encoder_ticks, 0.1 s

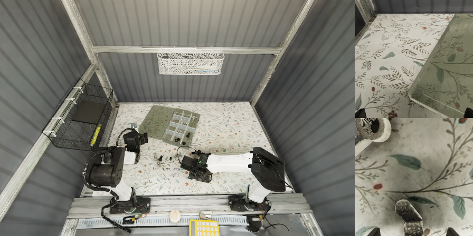R joints 65 98 55 -45 9 79, 137 -58 22, 13 -4 -99, -23 -97 1, 62. L joints -2 93 25 43 -13 0, 399 327 81, 89 19 -42, 16 -98 -9, 94. Camera -129 71 877, 63 -1 -77, -2 -100 0
2790,3167,2672,1535,2147,2946,62,2023,3106,2332,2540,1902,2045,94

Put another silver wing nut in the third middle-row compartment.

2786,3176,2665,1552,2141,2947,63,2023,3106,2332,2540,1902,2045,94
